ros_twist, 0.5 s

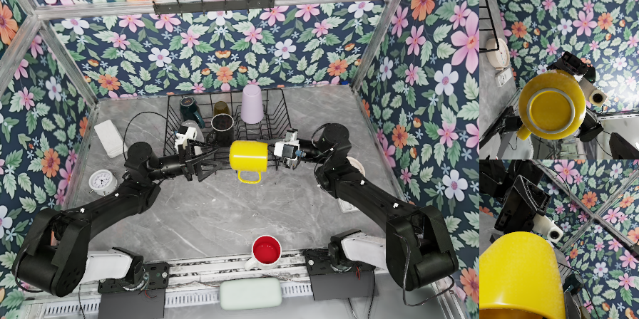R 262 -86 287, 29 96 3, 73 -24 64, 7. L 242 38 261, 13 -99 3, -9 2 100, 94. Camera -162 -8 885, 53 -3 -85, -8 -100 -2

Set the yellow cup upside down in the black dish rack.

right_twist: {linear: {x: 0.000, y: 0.000, z: 0.001}, angular: {x: 0.00, y: 0.00, z: 0.00}}
right_gripper: {position: 0.000}
left_twist: {linear: {x: -0.004, y: -0.088, z: -0.005}, angular: {x: -0.14, y: 0.04, z: 0.13}}
left_gripper: {position: 0.095}
